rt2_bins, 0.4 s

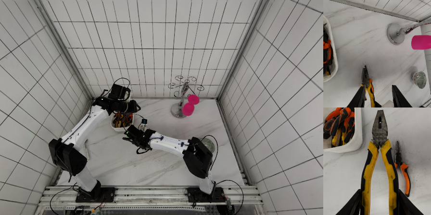R 292 72 123, 55 19 -81, -1 -97 -24, 53. L 406 95 264, 47 -45 -76, -10 -88 46, 38. Camera -116 -55 899, 65 0 -76, 0 -100 0

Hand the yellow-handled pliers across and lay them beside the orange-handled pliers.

0 127 154 94 114 129 130 223 140 158 98 155 136 140 151
